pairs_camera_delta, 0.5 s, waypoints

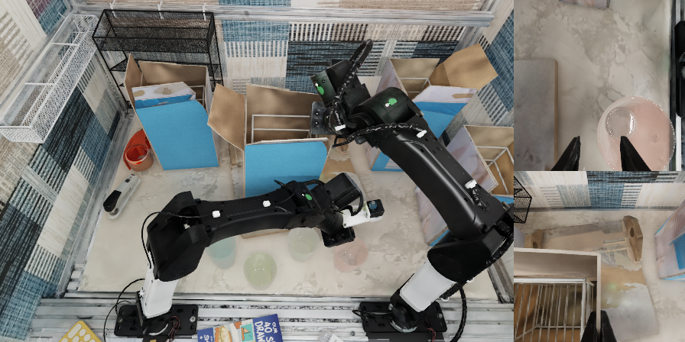R 159 -123 722, -3 -19 98, 100 2 3, 2. L 225 152 786, 59 40 70, 11 82 -56, 36. Camera 861, -2 -56 -83

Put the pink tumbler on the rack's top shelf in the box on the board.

R: position x=+5 y=+23 z=+3 rotation rx=+1.5 ry=+2.7 rz=+6.3 grip=-2 | L: position x=+12 y=+6 z=+14 rotation rx=+0.5 ry=+0.9 rz=-0.8 grip=-1
